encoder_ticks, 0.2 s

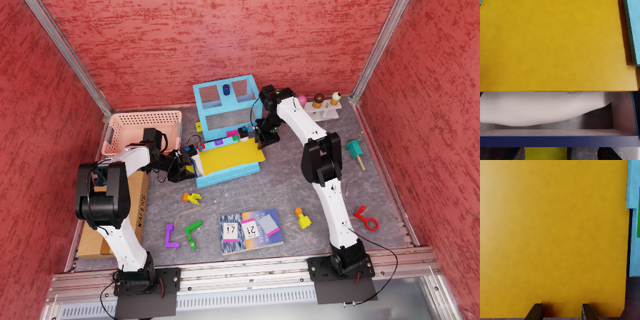R joints 19 145 138 -80 -21 -85, 454 -89 71, -5 34 -94, 97 24 4, 26. L joints -3 111 68 -34 39 69, 374 180 44, 15 -63 -76, -97 -23 0, 51. Camera -119 4 887, 53 -1 -85, -6 -100 -2
2261,3693,3617,1143,1813,1080,26,2018,3307,2822,1661,2487,2829,51

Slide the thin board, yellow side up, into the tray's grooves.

2246,3718,3641,1115,1887,1066,27,2018,3307,2822,1661,2487,2829,50
